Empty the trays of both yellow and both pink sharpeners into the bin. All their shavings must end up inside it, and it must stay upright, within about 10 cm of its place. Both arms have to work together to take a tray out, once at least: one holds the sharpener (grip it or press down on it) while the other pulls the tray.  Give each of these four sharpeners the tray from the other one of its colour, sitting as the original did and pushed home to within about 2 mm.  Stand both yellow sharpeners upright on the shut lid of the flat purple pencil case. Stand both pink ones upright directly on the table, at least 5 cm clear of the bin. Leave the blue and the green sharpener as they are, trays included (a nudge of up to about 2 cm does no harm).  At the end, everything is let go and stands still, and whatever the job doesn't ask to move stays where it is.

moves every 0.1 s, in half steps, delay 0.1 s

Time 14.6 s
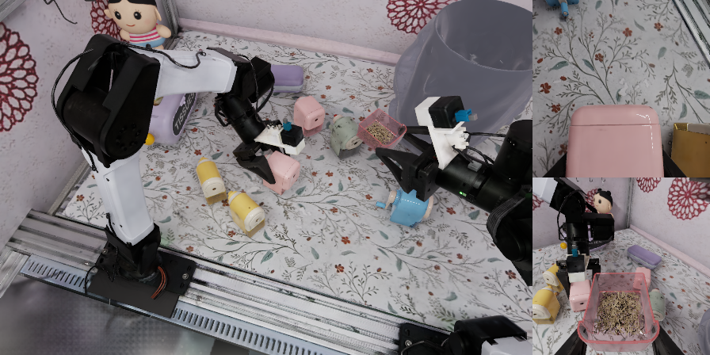C558 R549606336440529574576493564054 L499654348552574458443493418055

R613408520505514494490 L517554520506498494490
R614408524506514494490 L510546514
R609408534512512490490 L507532508
R607406542518510484490 L507522508
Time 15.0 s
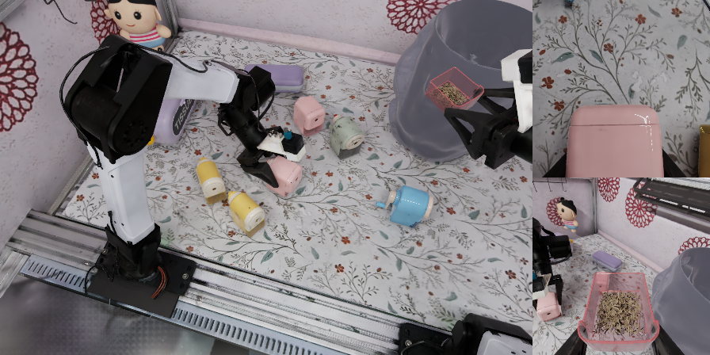C558 R572591341454527585585487551054 L501661350555574461444498417055

R597408564532504474490 L506516506
R588408582543500462490 L503516503
R572410606558494444490 L502516501
R563402623573490432490 L502516499
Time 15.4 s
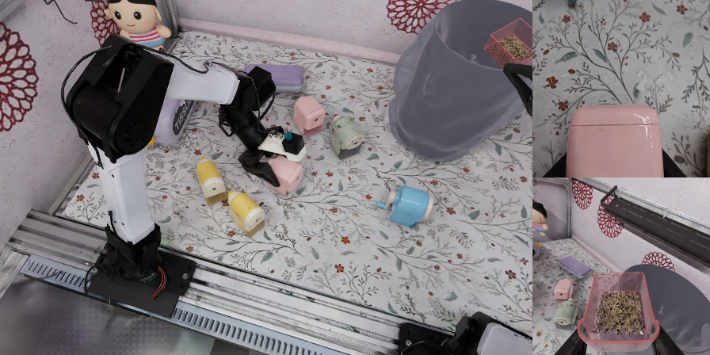C558 R590579351462521590586471542054 L501662351556574462444500417055

R556400627584490418490 L500514500497500503528
R551398625589492410490 L500514500497500503528
R539410601591502395490 L500512500499500502523
R527424580591510382490
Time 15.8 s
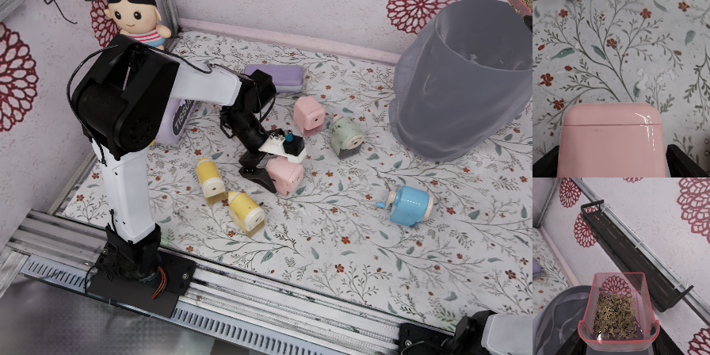C558 R600571371463504593566432530054 L501664351555574461444497417081

R515440562592518376490 L501480502
R514448560592522371490 L500466500
R521458563589528374490 L500428500
R523462562588530377490 L501390502
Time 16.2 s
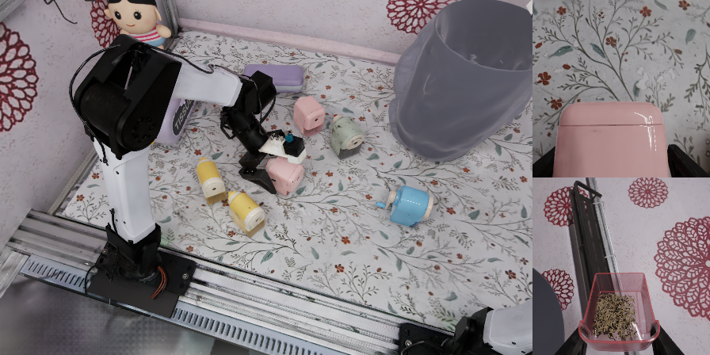C558 R601567380463488592517402494054 L501664351554574460444496417082

R520464552579528390490 L504360507505494496500
R515462543571526405490 L501354504504490499500
R509464531556520429490 L498390507499468502500
R505466522542516447490 L501426516495448504500
